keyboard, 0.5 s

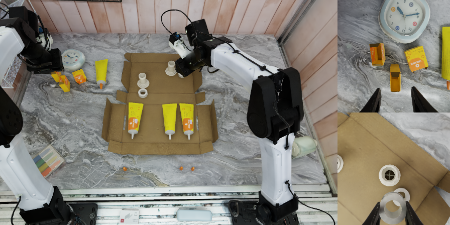R 68 631 521, -33 85 41, 76 -2 65, 34. L -389 598 471, -5 96 28, 98 0 19, 43. Camera 702, 3 89 45, 100 -3 0

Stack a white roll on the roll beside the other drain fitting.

R> d6 f14 w11 e1 x4
